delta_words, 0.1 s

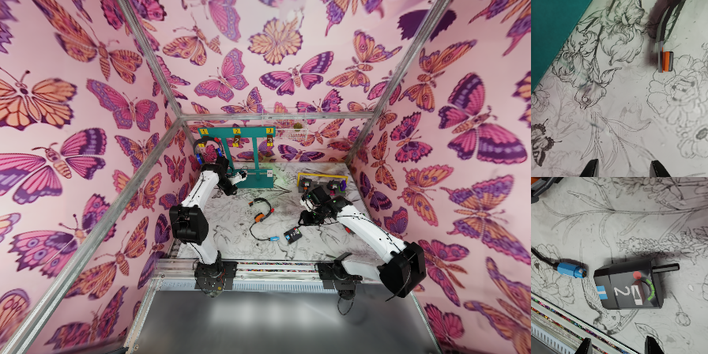R 171 735 294, -43 90 5, 89 42 19, 33. L -200 708 473, 19 96 19, 60 4 -80, 33. Camera 872, -2 78 63, 100 2 0

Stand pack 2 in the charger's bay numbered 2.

R right 21 down 1 near 27 tipnear 9 cw 13 tipright 1 open 1 L right 28 down 11 away 12 cw 9 tipright 1 open 1
